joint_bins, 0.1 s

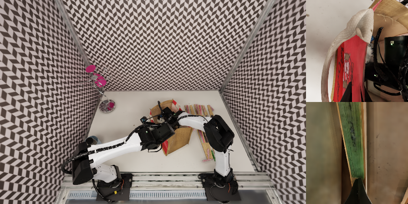R joints 41 115 78 -40 -18 11, 282 8 27, -5 37 -93, 51 -79 -35, 0. L joints -65 79 65 -47 -36 -93, 232 53 193, 69 -10 -71, 42 -75 51, 12. Camera -114 70 872, 64 1 -77, 0 -100 -1

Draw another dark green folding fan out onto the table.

128 125 132 119 134 129 0 128 128 128 128 128 128 0
